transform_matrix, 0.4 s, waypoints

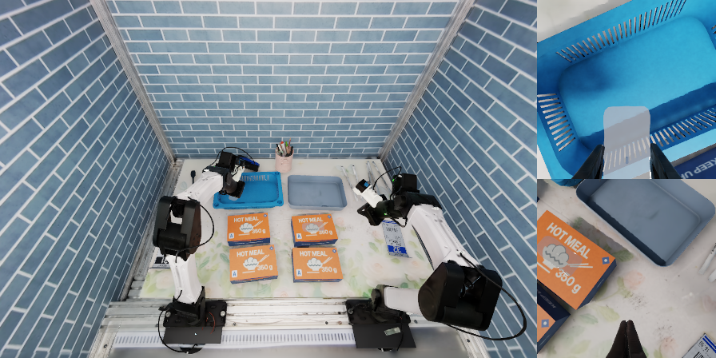R 301 -287 172, 44 36 -82, 64 -77 0, 0. L 451 197 109, 42 -15 -90, -36 -93 -1, 38. Camera -131 69 876, 64 -1 -76, -1 -100 1
right matrix: 0.633 0.638 0.439 0.301 0.523 -0.770 0.365 -0.287 0.571 -0.001 -0.821 0.172; gripper: 0.000
left matrix: 0.832 -0.363 0.419 0.451 -0.331 -0.932 -0.151 0.197 0.445 -0.013 -0.895 0.109; gripper: 0.038

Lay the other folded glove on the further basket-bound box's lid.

right matrix: 0.632 0.638 0.440 0.301 0.523 -0.770 0.366 -0.287 0.572 -0.001 -0.820 0.172
left matrix: 0.508 -0.823 0.253 0.372 -0.739 -0.568 -0.362 0.168 0.442 -0.003 -0.897 0.125; gripper: 0.031
